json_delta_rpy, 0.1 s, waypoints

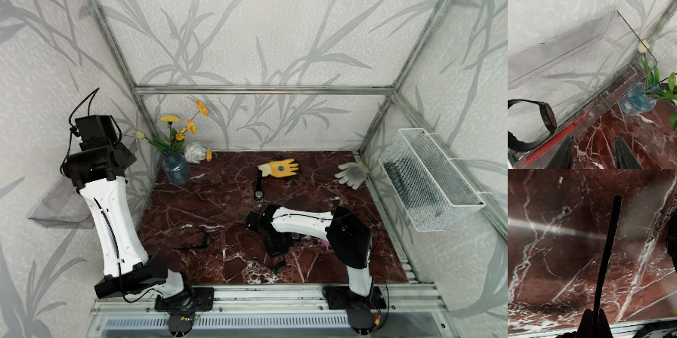R 147 -51 40, -16 -25 -95, 29 -94 20, 3. L 290 478 419, 55 54 -64, 76 -64 10, 33. Camera -121 63 880, 64 -1 -77, -1 -100 0

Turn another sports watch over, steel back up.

{"right": {"position": {"x": -1.1, "y": -1.4, "z": 35.2}, "rotation": {"roll": 0.7, "pitch": -0.5, "yaw": -0.1}, "grip": 0.00}, "left": {"position": {"x": 0.3, "y": 0.3, "z": 0.1}, "rotation": {"roll": 0.2, "pitch": -0.2, "yaw": 0.7}, "grip": 0.35}}
